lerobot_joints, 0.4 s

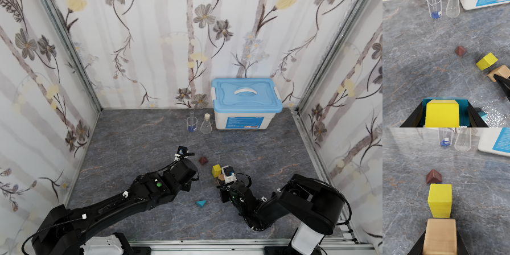R joints 49 100 18 52 24 12, 288 -81 42, 83 32 -46, 37 -93 1, 29. L joints -50 73 49 -28 -24 -29, 263 93 161, 68 -18 -72, -25 -97 0, 50. Camera -124 61 905, 63 0 -77, 0 -100 0
{"right_j1.pos": 48.8, "right_j2.pos": 100.1, "right_j3.pos": 18.4, "right_j4.pos": 52.2, "right_j5.pos": 24.1, "right_j6.pos": 12.5, "right_grip.pos": 30, "left_j1.pos": -50.3, "left_j2.pos": 72.7, "left_j3.pos": 48.8, "left_j4.pos": -28.4, "left_j5.pos": -23.9, "left_j6.pos": -29.1, "left_grip.pos": 53}

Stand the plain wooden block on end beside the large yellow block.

{"right_j1.pos": 48.8, "right_j2.pos": 101.0, "right_j3.pos": 19.2, "right_j4.pos": 53.2, "right_j5.pos": 24.1, "right_j6.pos": 12.4, "right_grip.pos": 59, "left_j1.pos": -50.3, "left_j2.pos": 72.7, "left_j3.pos": 48.8, "left_j4.pos": -28.4, "left_j5.pos": -23.9, "left_j6.pos": -29.1, "left_grip.pos": 46}
